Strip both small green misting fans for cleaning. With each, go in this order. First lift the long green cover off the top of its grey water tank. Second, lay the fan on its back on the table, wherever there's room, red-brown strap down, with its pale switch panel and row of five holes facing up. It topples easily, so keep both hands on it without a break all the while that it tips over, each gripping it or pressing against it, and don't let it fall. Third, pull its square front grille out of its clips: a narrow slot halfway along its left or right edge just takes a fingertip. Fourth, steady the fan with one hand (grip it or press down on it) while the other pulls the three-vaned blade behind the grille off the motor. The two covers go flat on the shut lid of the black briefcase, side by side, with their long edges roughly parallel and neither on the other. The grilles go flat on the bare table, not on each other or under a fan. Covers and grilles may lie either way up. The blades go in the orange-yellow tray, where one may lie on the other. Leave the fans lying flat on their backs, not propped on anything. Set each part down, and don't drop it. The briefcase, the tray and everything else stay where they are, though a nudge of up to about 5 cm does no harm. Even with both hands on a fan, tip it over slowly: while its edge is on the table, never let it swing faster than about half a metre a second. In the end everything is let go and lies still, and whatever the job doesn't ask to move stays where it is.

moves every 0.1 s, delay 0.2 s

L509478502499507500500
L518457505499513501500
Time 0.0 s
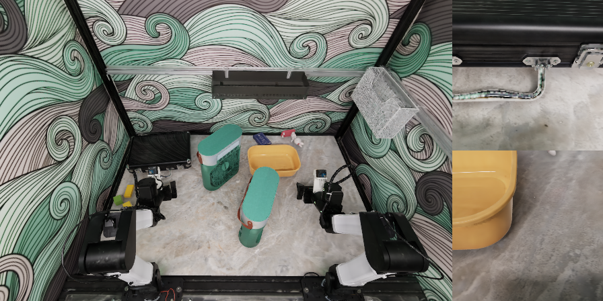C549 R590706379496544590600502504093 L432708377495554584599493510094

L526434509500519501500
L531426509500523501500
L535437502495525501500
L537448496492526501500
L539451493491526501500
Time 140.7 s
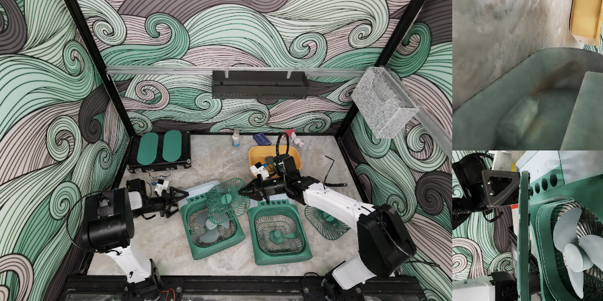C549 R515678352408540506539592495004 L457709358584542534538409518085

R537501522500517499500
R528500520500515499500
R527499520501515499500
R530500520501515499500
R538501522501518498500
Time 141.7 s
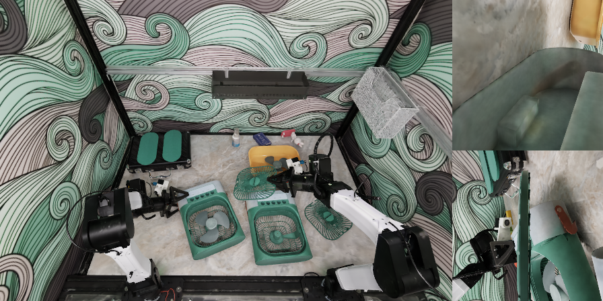C549 R543677365418541540536591481004 L457709358584542534538409518085

R542502527501520498500
R529501521501514498500
R529500522501514498500
R533499523501515498500
R539499528502518498500
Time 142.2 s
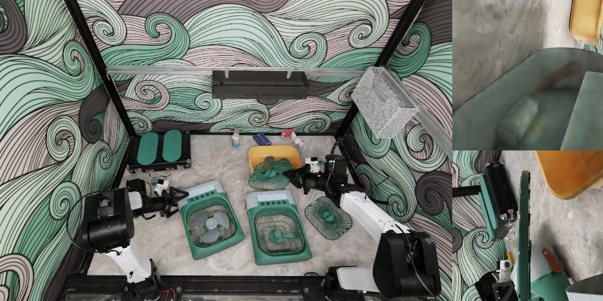C549 R556678372428543555533591473004 L457709358584542534538409518085

R532498525502515498500
R532498525502515499500
R536499527502517499500
R543499530502519499500
R534499526502516499500
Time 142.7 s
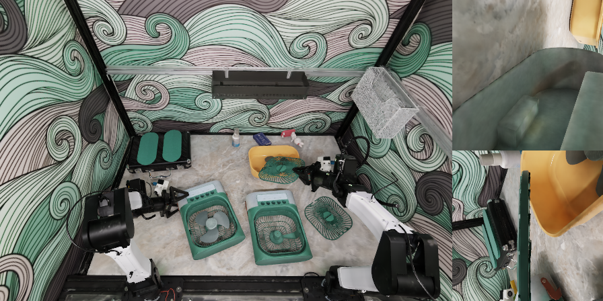C549 R568678378439543567529590469004 L457709358584542534538409518085

R534498525502516499500
R538497527503517500500
R545497529503519500500
R551499531503521499500
R550499531504521498500
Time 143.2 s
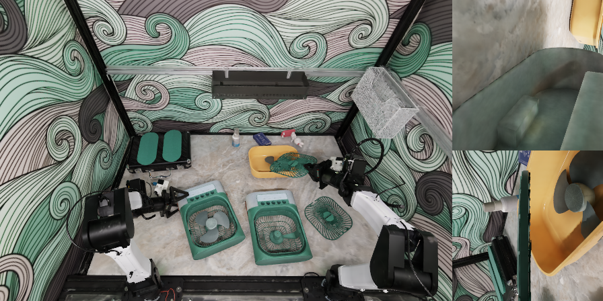C549 R582679384452543577523590464004 L457709358584542534538409518085

R549498531504521498500
R549502531504522498500
R549504531503522497500
R548506530503522497500
R547510530502522496500
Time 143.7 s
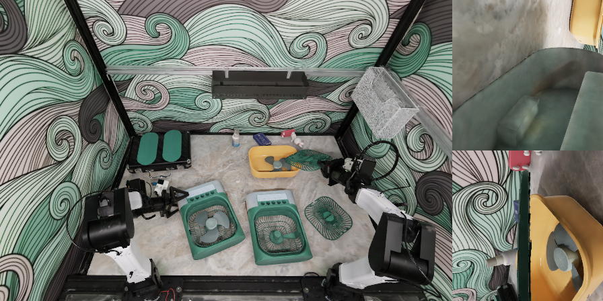C549 R598683391471544585516590459004 L457709358584542534538409518085

R546514530502523496500
R545517530502523495500
R540520527502521495500
R535519524502519495500
R530523518500516495500
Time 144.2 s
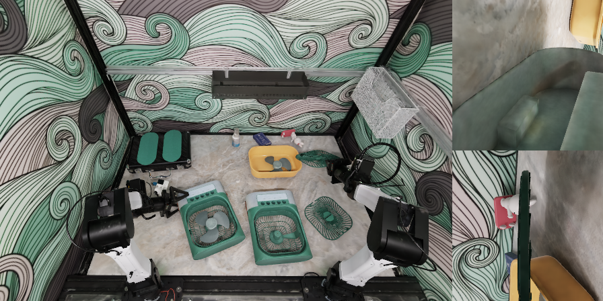C549 R611691399491545589510589455005 L457709358584542534538409518085

R525520515500514496500
R522514514501512496500
R519507514503511496500
R517504514503509497500
R514504512503508498500
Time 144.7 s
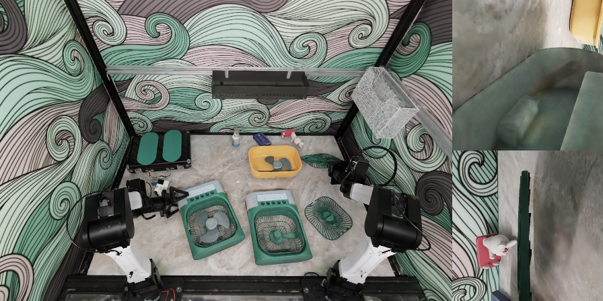C549 R617700401503549587508587451005 L457709358584542534538409518085

R511504512503507498500
R510505511503506498500
R509507510503506498500
R508507509503505498500
R508505508503505499500
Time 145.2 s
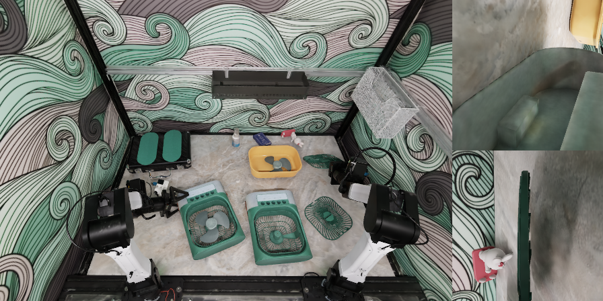C549 R619702402507549587507587451005 L457709358584542534538409518085

R506504507502505499500
R506504506501505499500
R506505506501505499500
R505505506501504499500
R504504505501503500500
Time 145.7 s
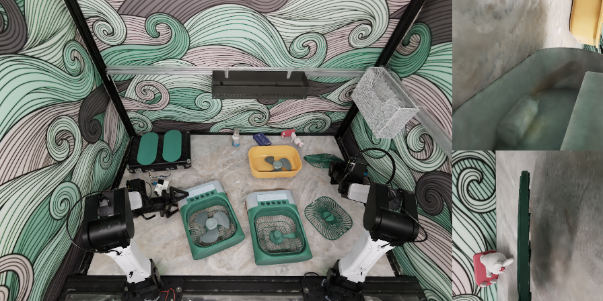C549 R620703403509547588507587452005 L457709358584542534538409518085

R503500504
R502497503
R501497503
R500497502
R499498502
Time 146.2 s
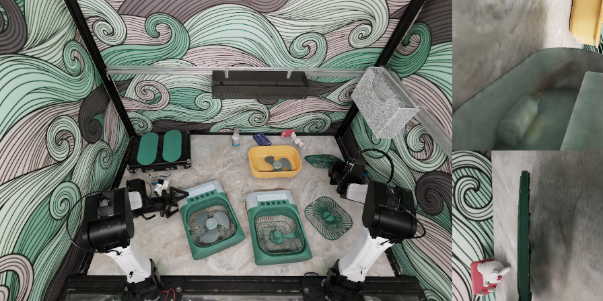C549 R621704404512547587506588452005 L457709358584542534538409518085

hold
hold
hold
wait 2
R500510499500500500540
R500519499499500500540
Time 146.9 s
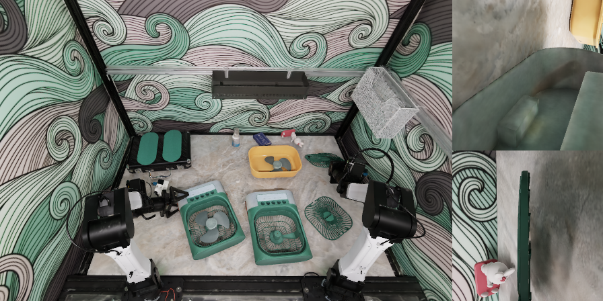C549 R621703405512546588506588453005 L457709358584542534538409518085

R499526499499500500540
R499529497499500500519
R499520496500500500512
R499512495
R501504480
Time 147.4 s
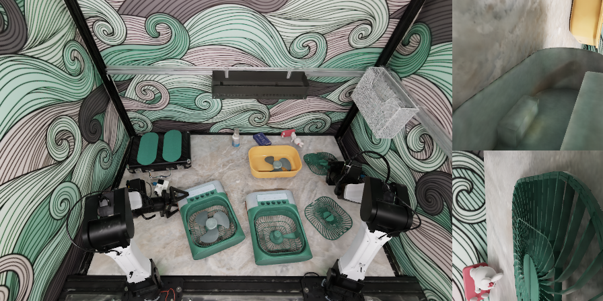C549 R621711406511547588506588452061 L457709358584542534538409518085

R503503465
R503503465
R490477471499494495500
R474461476497488491500
R460459475495483489500
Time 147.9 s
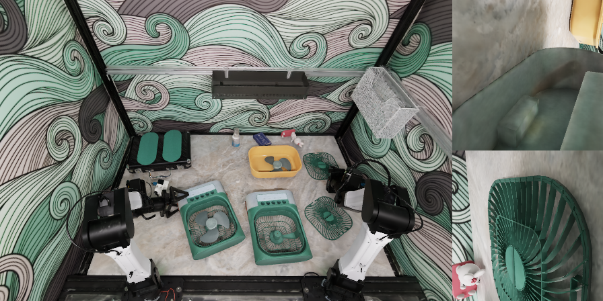C549 R622713398513548587505587451061 L457709358584542534538409518085

R454471475492481488500
R457494473488483490500
R458511470484484490500
R458512468485483490500
R462507470487484490500
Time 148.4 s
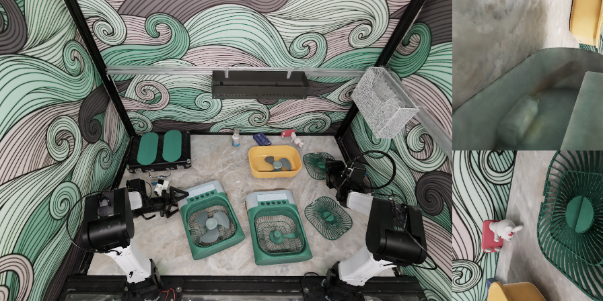C549 R607695393502546589526585455061 L457709358584542534538409518085

R462503469489484489500
R462504469489484488500
R465505470489485489500
R466506469489485488500
R467506469489485487500
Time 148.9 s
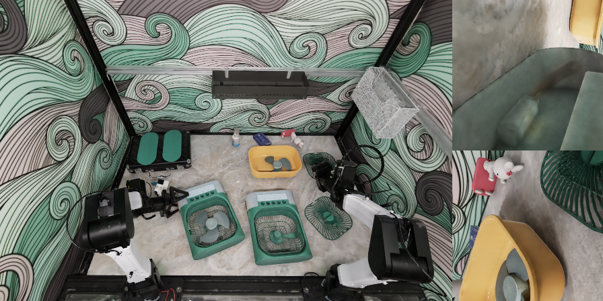C549 R591692387489553584545578456061 L457709358584542534538409518085

R469504471490486488500
R468501472491486488500
R468498473491486487500
R469497475492487487500
R469496475492487487500
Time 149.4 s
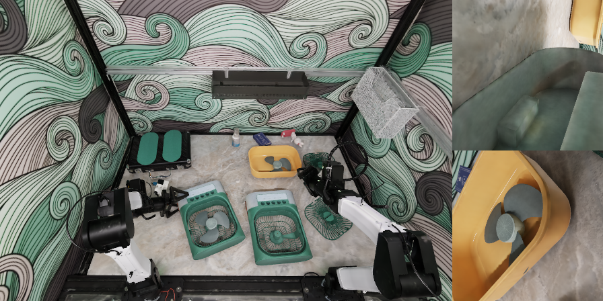C549 R575692378480562576562567460061 L457709358584542534538409518085

R470498474492487487500
R471498474492487487500
R471498473492487487500
R471498474492487487500
R472499474492488486500
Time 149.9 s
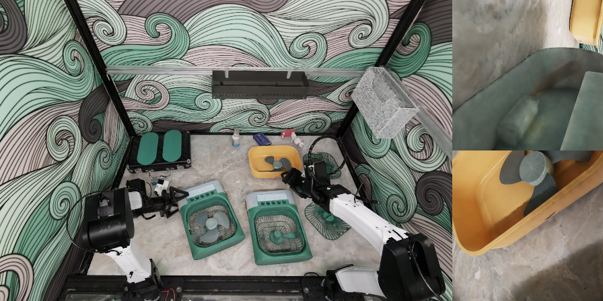C549 R559689372474570567577557470061 L457709358584542534538409518085

R472502474492488486500
R472507474491488485500
R473509474491488484500
R473508475491488484500
R474507474492487484500
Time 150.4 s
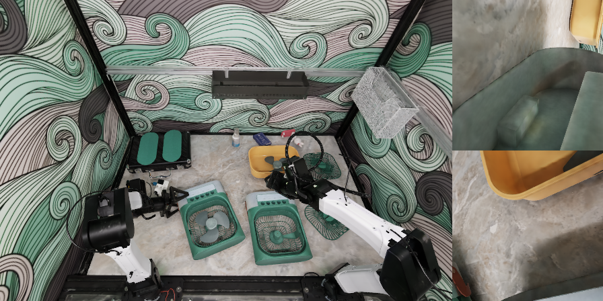C549 R542685364471576558587546484061 L457709358584542534538409518085

R476507475492488485500
R477509474492487484500
R477510473492487484500
R478510474492487484500
R478510473493487484500
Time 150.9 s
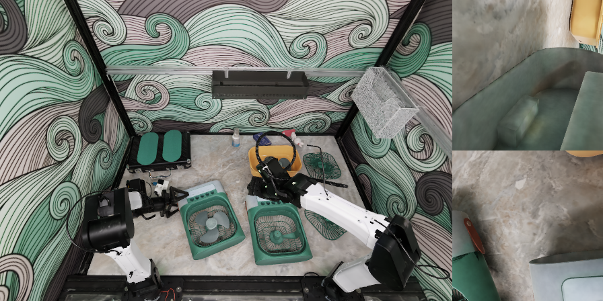C549 R525685357471583548594534499061 L457709358584542534538409518085

R479510473493486483500
R481510474493487484500
R481510474493486483500
R481511475493486483500
R481510475493486483500
